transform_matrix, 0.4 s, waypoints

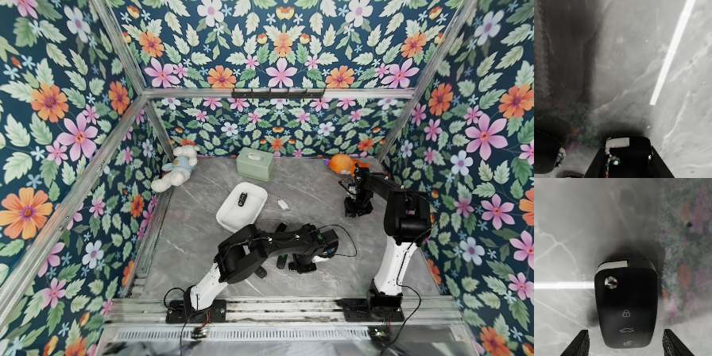R 374 -332 20, -3 0 -100, 1 -100 0, 54. L 151 -69 17, 0 4 -100, -98 -18 0, 33. Camera -122 67 896, 63 -1 -78, -1 -100 0
right matrix: 0.999 0.006 -0.032 0.374 0.006 -1.000 -0.002 -0.332 -0.032 0.002 -0.999 0.020; gripper: 0.054
left matrix: 0.184 -0.983 -0.003 0.151 -0.982 -0.184 0.038 -0.069 -0.038 -0.004 -0.999 0.017; gripper: 0.033

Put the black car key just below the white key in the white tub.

right matrix: 0.958 0.204 0.203 0.395 0.204 -0.979 0.022 -0.235 0.203 0.020 -0.979 0.075
left matrix: 0.412 -0.911 -0.004 0.207 -0.911 -0.412 0.017 -0.002 -0.018 -0.003 -1.000 0.089; gripper: 0.015
